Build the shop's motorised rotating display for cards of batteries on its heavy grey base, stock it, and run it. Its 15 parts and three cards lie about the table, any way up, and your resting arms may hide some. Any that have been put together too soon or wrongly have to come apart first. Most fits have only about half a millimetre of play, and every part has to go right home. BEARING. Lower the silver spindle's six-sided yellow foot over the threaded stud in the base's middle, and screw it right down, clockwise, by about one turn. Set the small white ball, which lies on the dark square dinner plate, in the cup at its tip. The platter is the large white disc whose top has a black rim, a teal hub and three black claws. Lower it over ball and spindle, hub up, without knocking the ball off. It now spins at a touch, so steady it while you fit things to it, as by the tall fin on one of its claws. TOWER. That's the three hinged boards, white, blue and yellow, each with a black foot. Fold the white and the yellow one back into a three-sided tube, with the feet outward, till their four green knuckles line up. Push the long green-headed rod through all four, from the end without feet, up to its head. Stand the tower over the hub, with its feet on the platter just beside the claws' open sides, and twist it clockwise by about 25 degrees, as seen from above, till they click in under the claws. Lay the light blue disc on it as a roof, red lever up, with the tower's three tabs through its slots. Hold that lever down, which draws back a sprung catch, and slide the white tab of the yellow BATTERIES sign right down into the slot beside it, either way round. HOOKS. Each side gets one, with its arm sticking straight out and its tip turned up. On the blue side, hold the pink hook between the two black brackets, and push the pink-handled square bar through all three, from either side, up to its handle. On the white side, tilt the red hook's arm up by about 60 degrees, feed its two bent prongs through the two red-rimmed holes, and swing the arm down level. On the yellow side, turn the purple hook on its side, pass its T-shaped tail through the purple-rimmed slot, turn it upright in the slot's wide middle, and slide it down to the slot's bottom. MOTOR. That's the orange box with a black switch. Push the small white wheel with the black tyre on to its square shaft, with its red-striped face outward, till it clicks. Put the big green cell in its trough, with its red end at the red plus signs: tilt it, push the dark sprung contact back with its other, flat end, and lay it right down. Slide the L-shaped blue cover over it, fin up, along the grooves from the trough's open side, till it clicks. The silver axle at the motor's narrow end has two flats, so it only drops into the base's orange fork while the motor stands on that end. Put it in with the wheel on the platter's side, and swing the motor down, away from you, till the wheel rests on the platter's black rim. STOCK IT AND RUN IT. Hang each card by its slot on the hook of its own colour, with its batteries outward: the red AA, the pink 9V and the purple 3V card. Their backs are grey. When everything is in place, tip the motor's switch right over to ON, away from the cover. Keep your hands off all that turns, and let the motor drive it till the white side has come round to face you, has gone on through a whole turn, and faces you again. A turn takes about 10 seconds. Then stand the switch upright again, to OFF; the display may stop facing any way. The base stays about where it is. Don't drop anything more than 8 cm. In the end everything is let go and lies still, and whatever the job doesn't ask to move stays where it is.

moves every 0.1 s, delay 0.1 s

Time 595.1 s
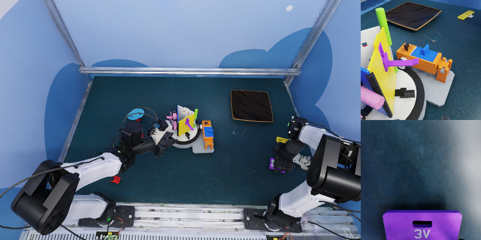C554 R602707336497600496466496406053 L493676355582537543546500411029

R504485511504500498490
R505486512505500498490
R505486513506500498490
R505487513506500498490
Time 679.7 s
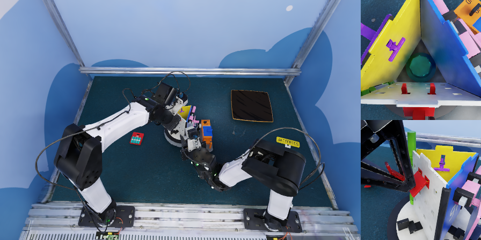C554 R502681361463518591593502537030 L492678375532588535571502429009

L499499502
L500499502
L500499502
hold
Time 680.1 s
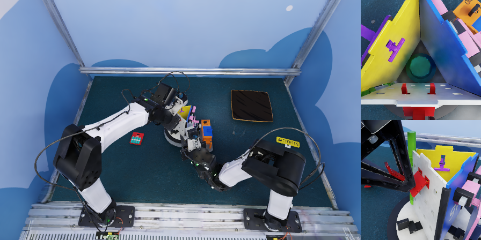C554 R502681361463518591593502537030 L492678375533588535570502429009

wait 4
L500499501502500498491
L500500501503500497492
L500500501504500497492
L500500501504500497491
L500500501504500497491
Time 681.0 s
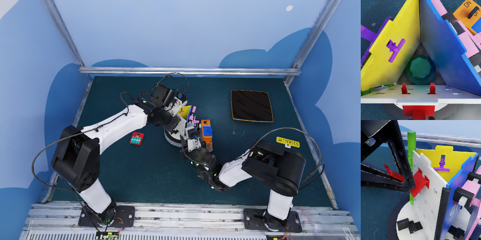C554 R502681361463518591593502537030 L492678375536586537570502429009

L500500501504500496491
L500500501504500496491
L500499501504500496491
L500499501504500497491
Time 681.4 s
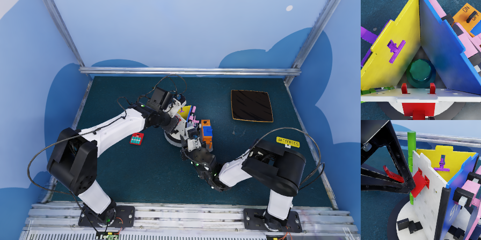C554 R502681361463518591593502537030 L492679375539583541570502429009

L500500501504500497491
L500500501505500496491
L500500501505500496491
L500500501505500495491
